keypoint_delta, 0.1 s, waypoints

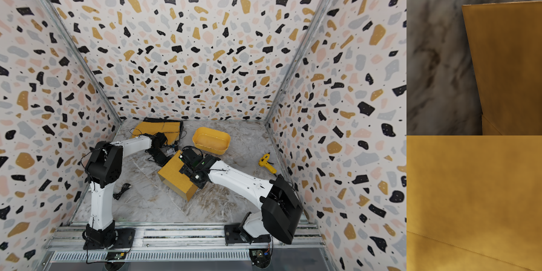R -47 668 293, -28 92 26, 78 38 -50, 81. L -178 778 386, 48 84 -26, 68 -54 -50, 0. Camera 791, 1 77 64, 100 -2 0

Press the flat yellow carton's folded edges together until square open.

R499498501509503502502499506 L502498499501499502501499503
